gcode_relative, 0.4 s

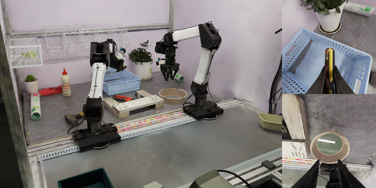R 215 -231 138, 0 0 -100, 17 -99 0, 45. L 531 -42 139, 40 -60 -70, -86 -50 -6, 19. Camera -931 530 587, 83 -41 -38, -44 -90 0

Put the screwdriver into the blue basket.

T1 G91 G1 X0.0 Y0.0 Z0.0 A0.0 B0.0 C0.0 S44.7
T2 G91 G1 X-2.8 Y-2.5 Z-55.6 A2.0 B3.2 C-3.0 S0.0
